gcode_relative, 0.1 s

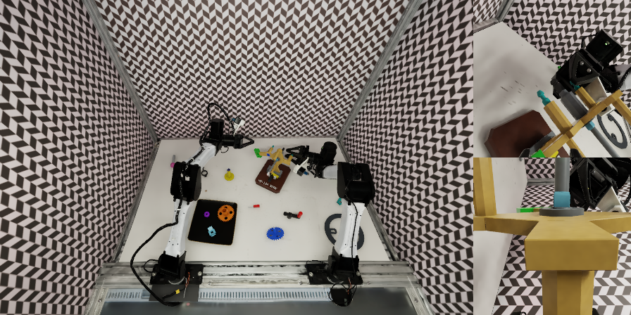R 501 -188 139, 29 96 -2, 2 1 100, 37. L 539 -2 188, 7 -99 -15, -77 -15 62, 24. Camera -120 56 881, 63 1 -78, 0 -100 -2

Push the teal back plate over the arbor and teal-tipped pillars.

T1 G91 G1 X1.0 Y-1.2 Z0.2 A0.0 B0.0 C0.0 S37.5
T2 G91 G1 X0.0 Y0.0 Z0.0 A0.0 B0.0 C0.0 S25.1
